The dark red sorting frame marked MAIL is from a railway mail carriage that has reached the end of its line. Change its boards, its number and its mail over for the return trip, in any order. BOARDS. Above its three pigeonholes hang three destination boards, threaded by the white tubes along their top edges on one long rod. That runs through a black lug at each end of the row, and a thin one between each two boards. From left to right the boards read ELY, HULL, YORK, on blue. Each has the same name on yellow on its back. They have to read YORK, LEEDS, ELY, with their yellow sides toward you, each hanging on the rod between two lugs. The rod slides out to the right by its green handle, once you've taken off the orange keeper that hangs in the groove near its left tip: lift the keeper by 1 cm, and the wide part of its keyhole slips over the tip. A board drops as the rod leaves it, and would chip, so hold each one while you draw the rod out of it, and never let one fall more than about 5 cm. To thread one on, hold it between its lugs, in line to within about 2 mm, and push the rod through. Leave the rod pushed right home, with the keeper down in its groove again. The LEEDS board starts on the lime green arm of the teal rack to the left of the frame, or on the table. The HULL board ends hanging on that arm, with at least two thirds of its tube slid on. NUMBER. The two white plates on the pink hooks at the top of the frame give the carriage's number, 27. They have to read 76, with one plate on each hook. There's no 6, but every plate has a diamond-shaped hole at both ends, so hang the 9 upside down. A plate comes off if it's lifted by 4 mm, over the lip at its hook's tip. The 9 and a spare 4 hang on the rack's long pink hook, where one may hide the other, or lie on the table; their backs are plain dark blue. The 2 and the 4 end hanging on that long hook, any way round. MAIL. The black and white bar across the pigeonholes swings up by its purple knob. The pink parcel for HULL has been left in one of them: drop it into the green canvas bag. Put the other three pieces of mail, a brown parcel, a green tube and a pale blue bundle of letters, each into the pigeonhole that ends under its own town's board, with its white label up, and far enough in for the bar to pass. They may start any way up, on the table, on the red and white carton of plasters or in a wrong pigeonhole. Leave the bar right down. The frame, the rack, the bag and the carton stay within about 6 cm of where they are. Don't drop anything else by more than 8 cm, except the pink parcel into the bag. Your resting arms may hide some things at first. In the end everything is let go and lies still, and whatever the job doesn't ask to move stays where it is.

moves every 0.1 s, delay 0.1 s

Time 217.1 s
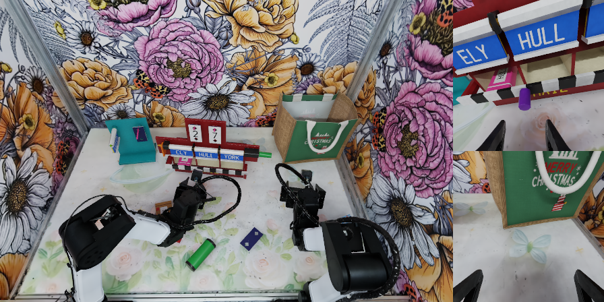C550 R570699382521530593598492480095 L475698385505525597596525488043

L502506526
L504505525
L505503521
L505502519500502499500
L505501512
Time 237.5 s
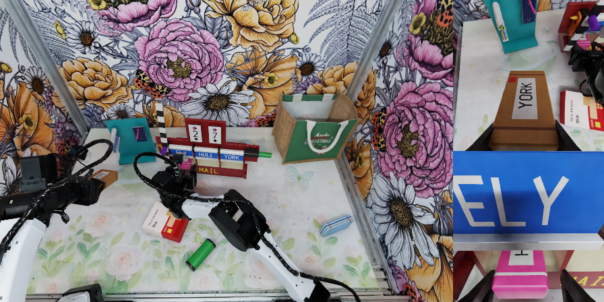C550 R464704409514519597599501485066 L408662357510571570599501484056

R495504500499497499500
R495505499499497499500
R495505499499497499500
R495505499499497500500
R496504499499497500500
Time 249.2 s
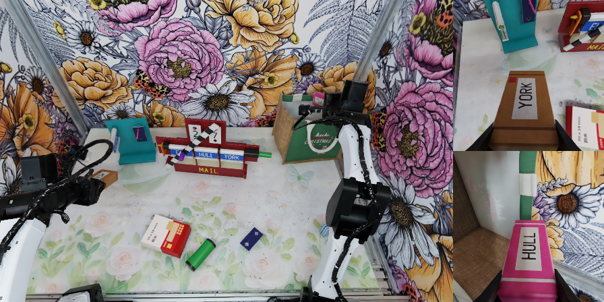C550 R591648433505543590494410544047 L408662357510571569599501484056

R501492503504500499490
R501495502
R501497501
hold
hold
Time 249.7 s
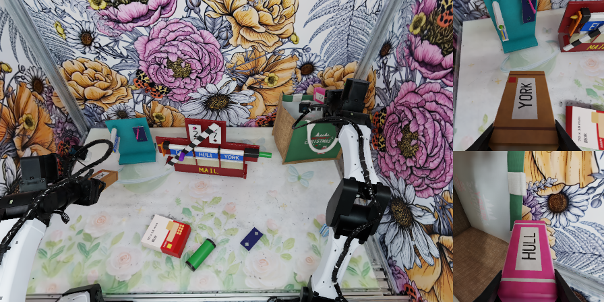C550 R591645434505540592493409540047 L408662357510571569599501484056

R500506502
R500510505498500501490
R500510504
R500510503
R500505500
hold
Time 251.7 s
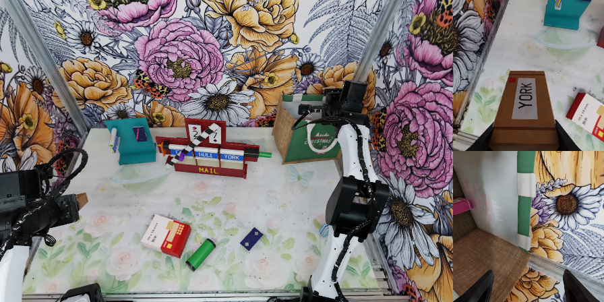C550 R591650434504545589494411545071 L396658333482581557595499531056

R487440458511501496500 L494498492497494500490
R474441448515501495500 L496498497498497500490
R467452445517502495500 L497496497
R457476452515501496500 L497494498
R454491460514502498500 L497494498
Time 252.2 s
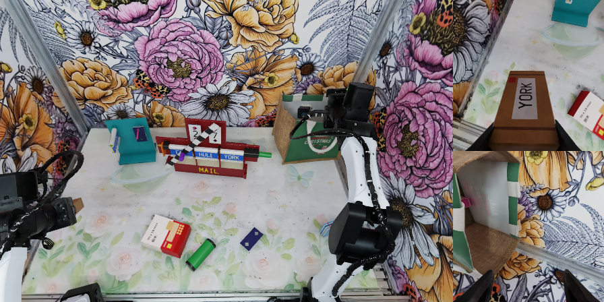C550 R583635416506535594491407535071 L396659332481582554594499534056

R453499473513503499500 L496494498
R451501480514504499500 L496493498
R445505492514504500500 L497494498
R440511499513504501500 L497496499
R436510499514505503471 L498499499
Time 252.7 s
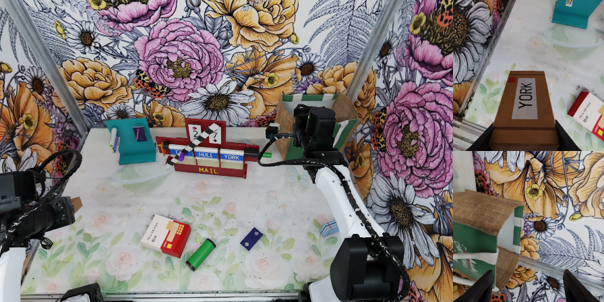C550 R554643406501526597486404526071 L395657331480581555594499535056

R435509496514505505471
R436511488514505507484
R438512482514506508500
R442512472513506510500
R444510467513506511500
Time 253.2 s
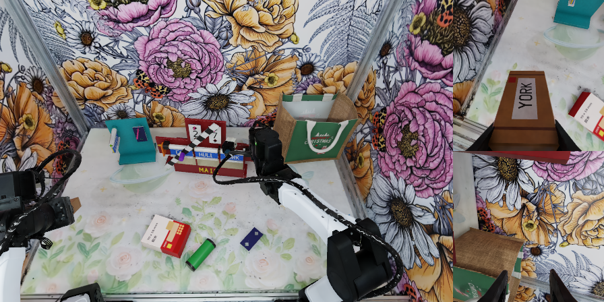C550 R521652400496515599489402515042 L395657331480582554594500535056

R448510459512505513500
R451511454512504515500
R454514455510503516500
R455515459509502517500
R453513471509502518500
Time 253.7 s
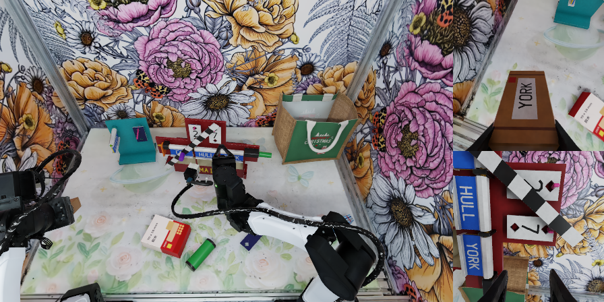C550 R494660382489505599500400505042 L395657331480582554594500535056

R451511480509501519500
R452522492507501515500
R453528500506501513500
R461528508504500511500
R466529511503500508500
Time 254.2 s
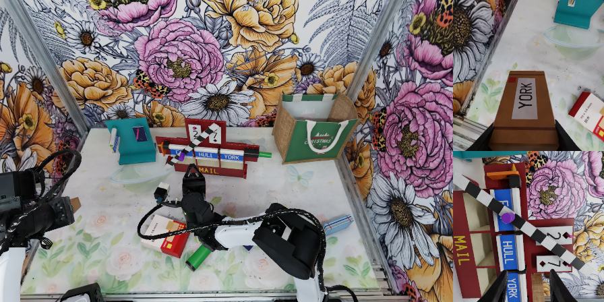C550 R473674378485500599508400502042 L395657331480582554594500535056

R480515518503501508500
R487504523503502508500
R496495521503502507500
R501491519503502506500
R504494512502502505500
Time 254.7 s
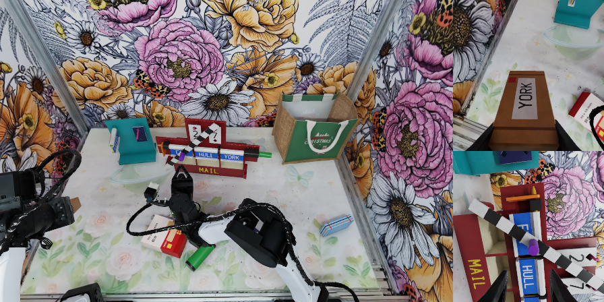C550 R465682384485498599512401500042 L395657331480582554594500535056

R503498506502501504500
R501500503501501503500
R501501502
R502500502
R502500502
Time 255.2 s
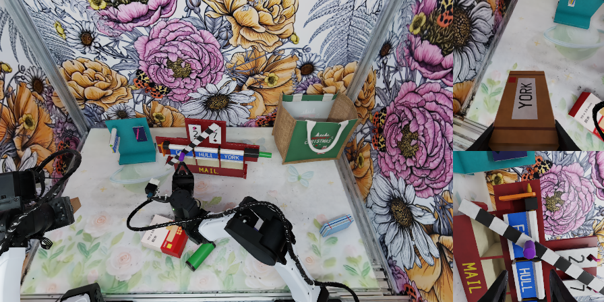C550 R465681386486497599514401499042 L395657331480582554594500535056

R502500502
R502499502
R502499501
R502498501
hold
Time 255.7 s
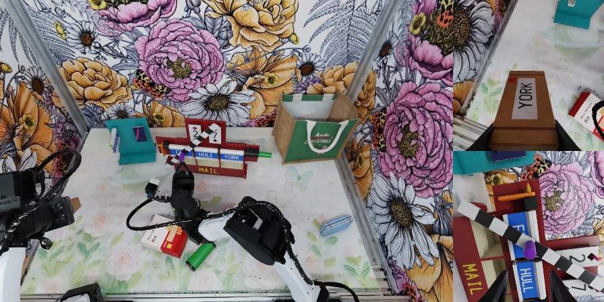C550 R465681386486496599516401499042 L395657331480582554594500535056

hold
hold
R498501510500499499500
R495501520500499497500
R495501526
R495504525499499496500
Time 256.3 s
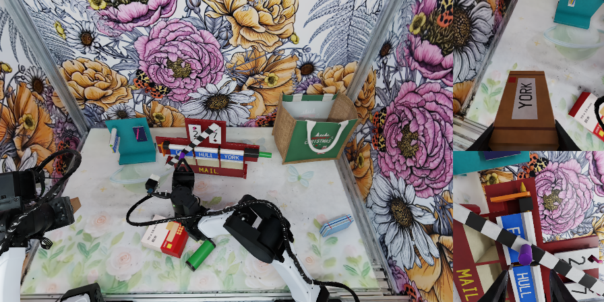C550 R465679390487495599518402497042 L395657331480582554594500535056

R495506520498498496500
R494506517499498496500
R494506510498498496500
R495507505498498496500
R496508500498498496500
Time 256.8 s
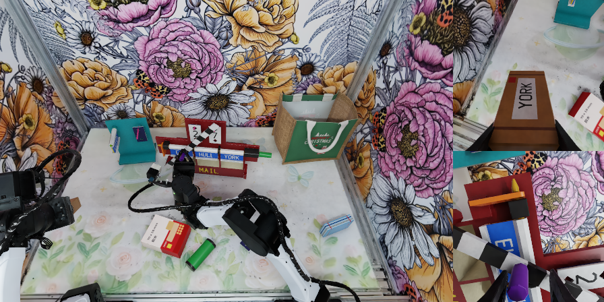C550 R465678398488494599519402496042 L395657331480582554594500535056

R496507499498498496500
R496507499498499496500
R496507499498499496500
R497506499499499497500
R497504499
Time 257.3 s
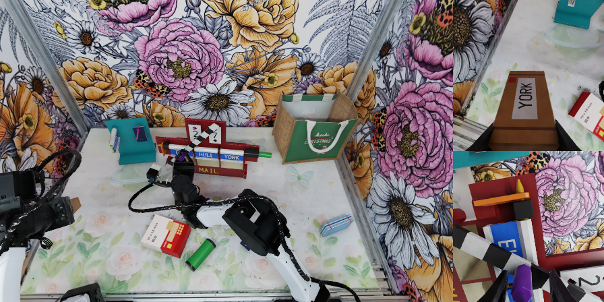C550 R464679399487495599517401497042 L395657331480582554594500535056

R498502499
R498501499
hold
hold
R500499500500500500467
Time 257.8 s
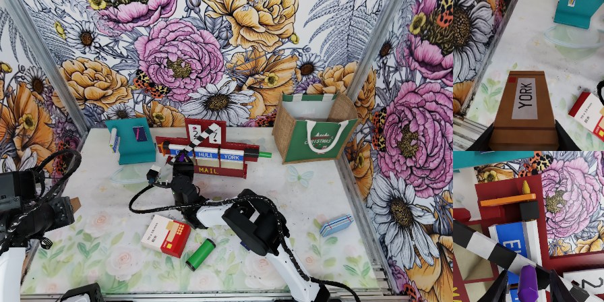C550 R464680399487496599515401498042 L395657331480582554594500535056

R500499500500500500467
R500499500500500500483
R500499500500500500493
R500499500500500500493
R500499500500500500492
hold
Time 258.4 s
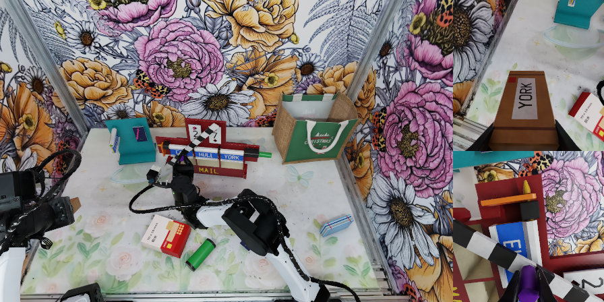C550 R464680399487496599515401498017 L395657331480582554594500535056

hold
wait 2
R489502498495500479490
R478505496491501457490
R471501497491501450490
R470501498491501452490
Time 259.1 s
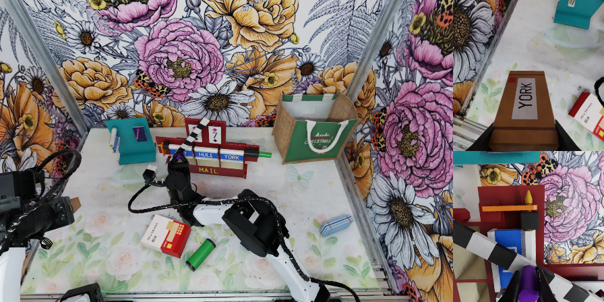C550 R460678399488500599498400500017 L395657331480582554594500535056

R474501497494501462490
R476499497496501470490
R483500499497500481490
R487499500498499489490
R493500499499499495490
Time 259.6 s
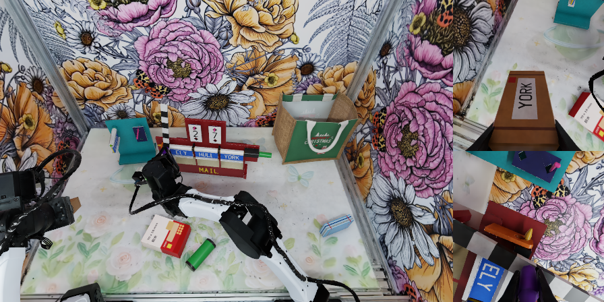C550 R450674400489510599460408505017 L395657331480582554594500535056

R496500499
R498500499
R498500499
R498500499
R498500499
R498500499
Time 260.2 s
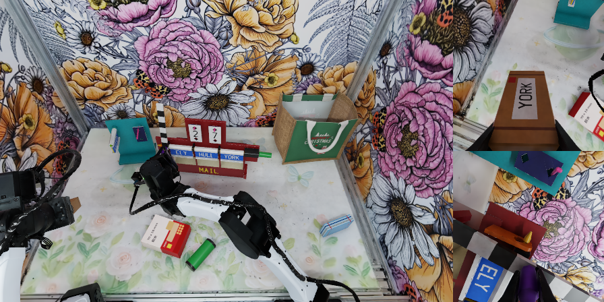C550 R450674400489511599457410505017 L395657331480582554594500535056

R498500499
R498500499
R498500499
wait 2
R499500499500500501526 L496497503502498502490
R499500498500500501526 L493494506504496503490
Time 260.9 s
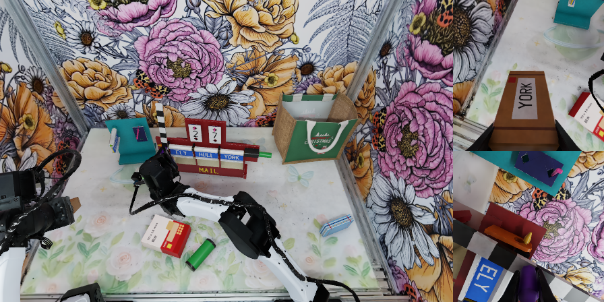C550 R449674400489511599457410505023 L395657331480581554594500535056

R501499498500501502518 L494494523509497505490
R504498498 L497495539513499508490
R508495487501502504500 L511510557513503510490
R511491476501502505500 L521524568512505511490
R515495467497501506500 L534531568513505510490
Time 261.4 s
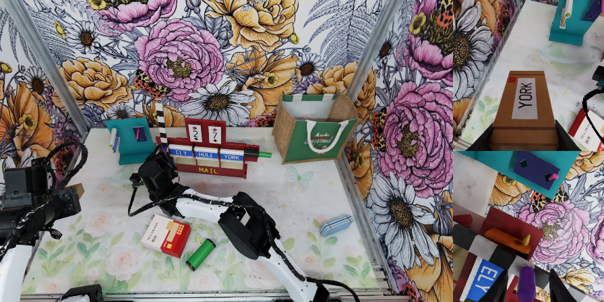C550 R448678397488512598456410506042 L399659345477573564595504529056

R518489463494500508500 L540529563517504510490
R543478479490502514500 L551524551522504507490
R567471498487505519500 L556518542526503505490
R586466507485508524500 L564518528527504501490
R595465510484511527500 L569520517527504498490
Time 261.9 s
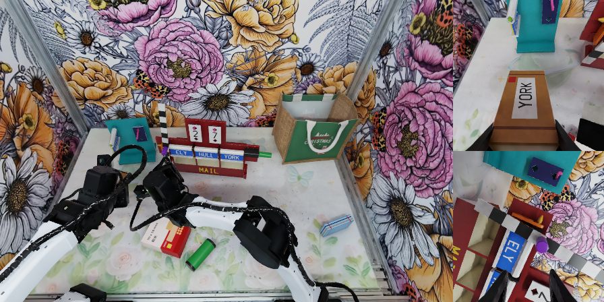C550 R462672389485523596469406517042 L423676363483560578599510514056

R593477501483511527500 L569519505526506494490
R586490491481510527500 L567515499526507491490
R583502489479510527500 L559511499524508489490
R582507490478510527500 L555508501523509488490
R584507494478512528500 L544507513520509489490
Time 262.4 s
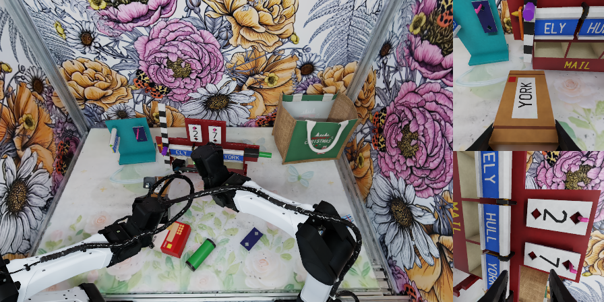C550 R493663390489536593502407536042 L450688361501543590600504497056

R583507495478514530500 L537507522519509491490
R581505496480515529500 L522502533518506493490
R579504496482516528500 L512498540517503493490
R573501492485516526500 L502500538513502496490
R566496490488515525500 L502505533510504499490
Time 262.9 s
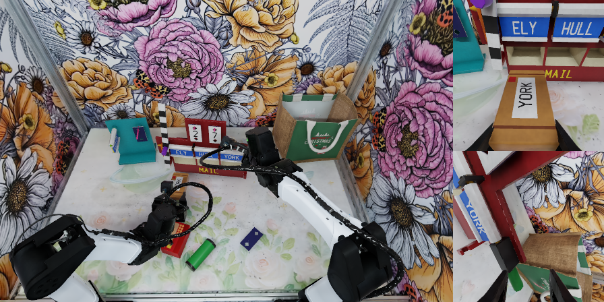C550 R531662393496555584546427550042 L460698374509528596600499491056

R549490488493512520500 L504503529508504500490
R535485488497509516500 L504504528505503501490
R519487489500505511500 L504498524505502500490
R511490490500503507500 L504495520504502500490
R507491493501502505500 L503497510502502500490
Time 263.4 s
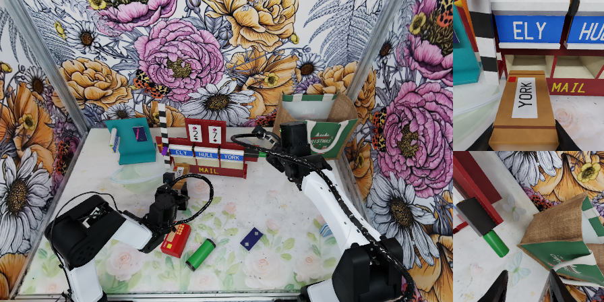C550 R544661392495559580564440548042 L460700385510522597600499490056

R508492494501502503500 L502500504
R507491495502502502500 L502503500
R507490495502502502500 L501503499
R507490495503502502500 L500503499
R507490495503502502500 L500503499
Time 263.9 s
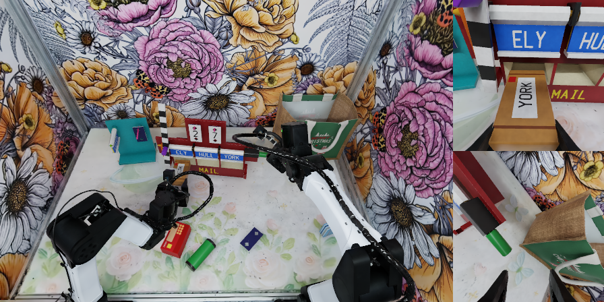C550 R544661391494560580565441549042 L460699386510522597599498490056

R506491496503502501500 L500503499
R504496497 L500503499
R502502499 L499503499
R502505500 L499502499
R501505500
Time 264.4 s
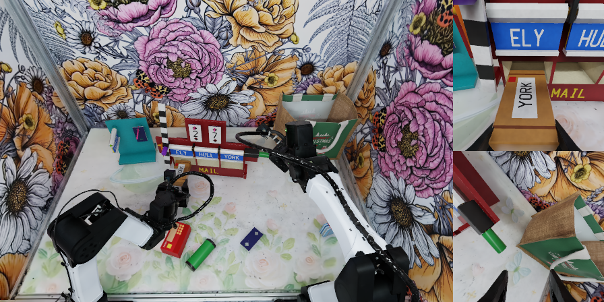C550 R546657390495557582566441546042 L460700386511522597599499489056

R501505500
R500503500 L499502499
L499502499
L499502499
L499502499
